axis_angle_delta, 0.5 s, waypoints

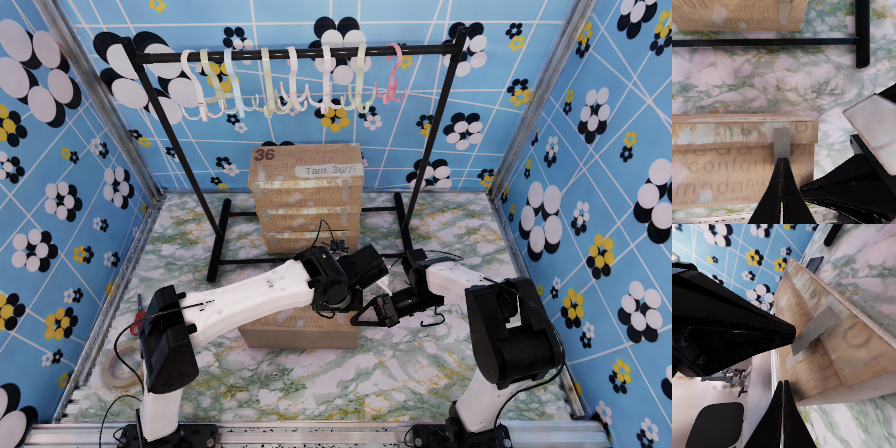R 218 -91 136, -24 93 -29, 50 -14 -86, 0. L 259 -55 159, 38 -7 -92, -2 -100 7, 0. Camera -118 -51 879, 64 1 -77, 0 -100 -1

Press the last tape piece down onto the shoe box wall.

right position: 0.0 -0.1 -1.0; rotation: -0.73 -0.65 0.23 3.2
left position: 0.1 -0.1 -0.6; rotation: -0.72 -0.39 0.58 1.7
